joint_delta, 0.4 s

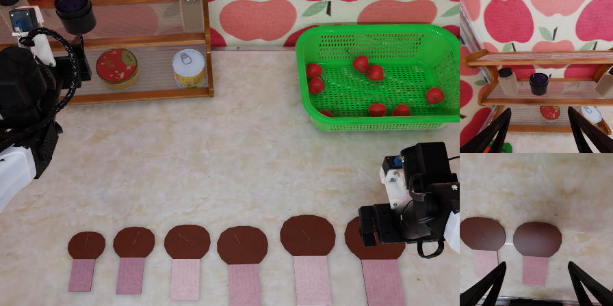R joints 2 77 49 -50 -1 -2, 253 -290 85, 19 2 -98, 7 -100 0, 93. L joints -1 98 66 23 -7 -1, 539 311 270, 98 9 -17, 9 -100 0, 85. Camera 0 1 848, 48 0 -88, -1 -100 0

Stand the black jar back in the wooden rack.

done
